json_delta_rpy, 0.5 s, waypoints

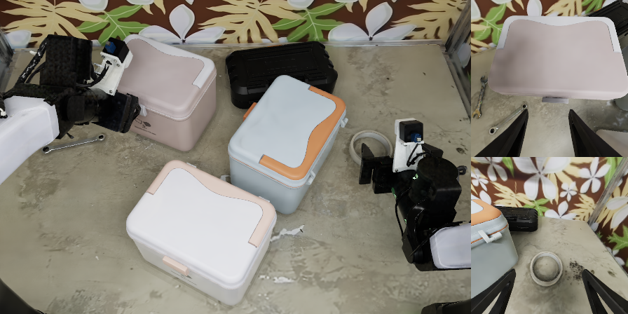R 354 -295 104, 96 0 -29, 3 -99 10, 96. L 431 214 151, 60 -24 -76, -40 -91 -3, 60. Camera -98 16 789, 54 -2 -84, -3 -100 0

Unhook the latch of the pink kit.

{"left": {"position": {"x": -6.1, "y": -4.9, "z": -4.2}, "rotation": {"roll": 1.3, "pitch": 7.3, "yaw": -2.6}, "grip": 0.62}}
